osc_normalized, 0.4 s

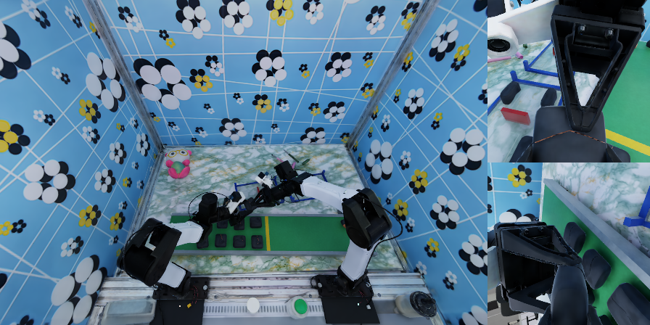R 281 18 140, -20 85 -49, 20 -45 -87, 24. L 275 53 125, 37 -89 -27, -92 -39 3, 52. Camera -112 64 893, 63 0 -77, -1 -100 -1

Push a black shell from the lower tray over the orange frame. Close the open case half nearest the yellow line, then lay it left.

[-0.007, 0.004, 0.003, 0.007, 0.002, 0.005, 0.18, -0.001, -0.003, 0.006, -0.003, -0.006, -0.004, 0.17]
